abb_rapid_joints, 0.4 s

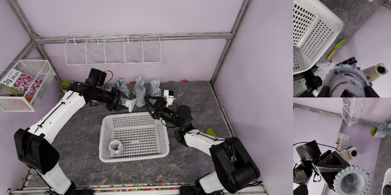R joints 23 84 36 57 -34 83, 346 -60 283, 55 83 13, 25 -1 -97, 88. L joints -23 100 98 -52 42 -82, 353 34 274, 13 -79 -60, 66 -38 64, 39. Camera -116 -50 876, 64 -1 -77, -3 -100 -1
T_ROB_R: MoveAbsJ [22.9,84.1,36.2,57.4,-33.6,83.1], vmax, fine, tool0;
T_ROB_R: g_MoveTo 88.0;
T_ROB_L: MoveAbsJ [-22.7,100.4,97.7,-52.2,42.4,-82.4], vmax, fine, tool0;
T_ROB_L: g_MoveTo 39.2;

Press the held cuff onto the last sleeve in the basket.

T_ROB_R: MoveAbsJ [26.5,84.7,30.8,68.3,-31.0,91.1], vmax, fine, tool0;
T_ROB_R: g_MoveTo 88.8;
T_ROB_L: MoveAbsJ [-23.3,99.9,97.2,-51.9,45.5,-84.6], vmax, fine, tool0;
T_ROB_L: g_MoveTo 0.0;
